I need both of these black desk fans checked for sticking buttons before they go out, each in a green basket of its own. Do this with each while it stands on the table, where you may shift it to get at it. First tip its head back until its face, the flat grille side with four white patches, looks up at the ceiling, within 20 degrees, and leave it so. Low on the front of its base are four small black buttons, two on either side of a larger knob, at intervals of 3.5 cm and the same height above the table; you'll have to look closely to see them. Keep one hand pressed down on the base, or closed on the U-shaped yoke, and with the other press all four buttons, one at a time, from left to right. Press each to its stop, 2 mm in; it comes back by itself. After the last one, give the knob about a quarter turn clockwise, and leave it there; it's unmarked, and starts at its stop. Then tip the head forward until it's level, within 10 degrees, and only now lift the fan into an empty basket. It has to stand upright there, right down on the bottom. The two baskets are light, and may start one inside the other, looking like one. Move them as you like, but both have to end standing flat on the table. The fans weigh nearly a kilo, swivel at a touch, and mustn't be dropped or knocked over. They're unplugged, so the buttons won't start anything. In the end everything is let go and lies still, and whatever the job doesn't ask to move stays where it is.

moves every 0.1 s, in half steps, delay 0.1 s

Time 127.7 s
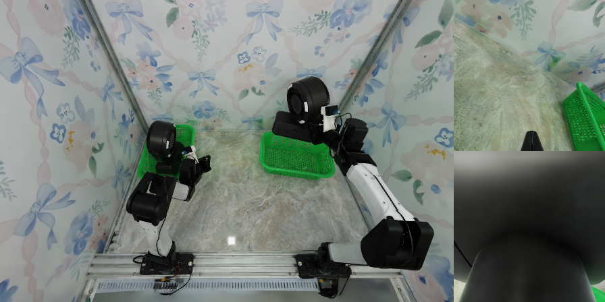C551 R590640392473524593596496529035 L479695390541520589570430484000

R511578499486478501490
R503576500487478503490
R493570502489478504490
R489568504489478504490
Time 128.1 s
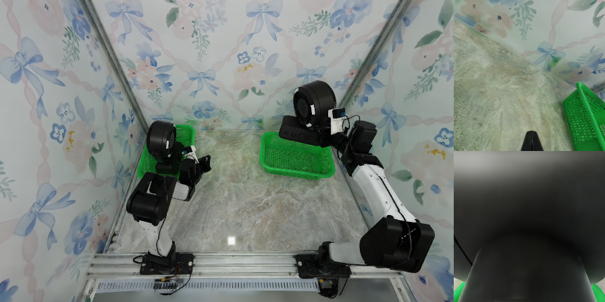C551 R597643391474527593596495528035 L479695390541520589570430484000

R488566505491478505490
R489568507491480505490
R492568506491480505490
R493572505488482505490
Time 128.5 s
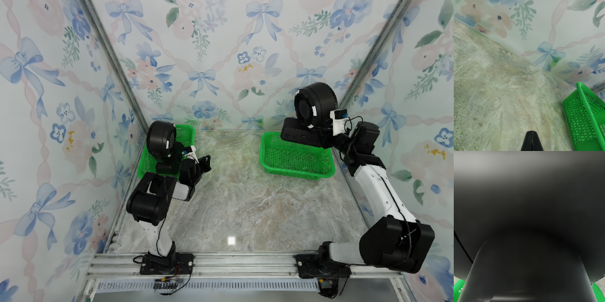C551 R599643390474528592596495529035 L479695390541520589570430484000

R492572506488480505490
R486572507488480505490
R481570508489480507490
R477568509488480508490
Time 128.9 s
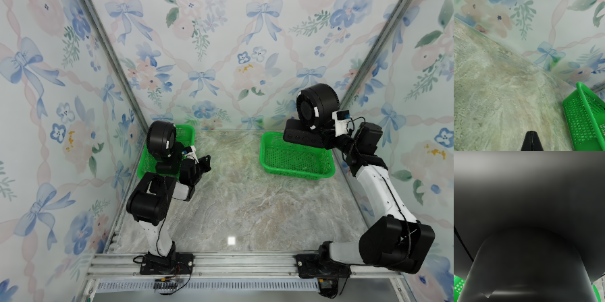C551 R601644390474529592596494528035 L479695390541520589570430484000

R477568509490480510490
R477566509490480510490
R477566509490480510490
R478558511491482508490
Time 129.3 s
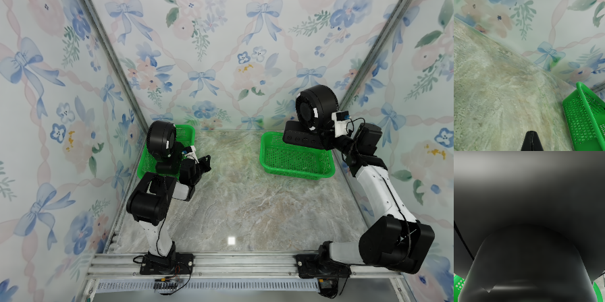C551 R601646389473530591595495530035 L479695390541520589570430484000

R483540514495484506490
R489522514500488503490
R491502508504492501490
R493486505508494499490
